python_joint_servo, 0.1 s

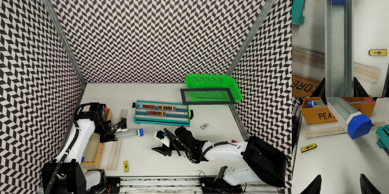R joints 52 81 25 27 -20 -11, 181 23 107, 23 86 -46, 96 -26 0, 56. L joints 1 70 54 -66 25 78, 211 239 138, 10 -41 -91, -98 -18 -2, 37. Camera -129 80 883, 63 -1 -77, -1 -100 1
right.servo_j([0.905, 1.416, 0.445, 0.468, -0.342, -0.200])
right.gripper.move(0.056)
left.servo_j([0.012, 1.226, 0.935, -1.155, 0.434, 1.366])
left.gripper.move(0.037)

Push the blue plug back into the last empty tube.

right.servo_j([0.905, 1.411, 0.441, 0.469, -0.337, -0.202])
left.servo_j([0.126, 1.091, 0.865, -1.179, 0.422, 1.227])
left.gripper.move(0.025)
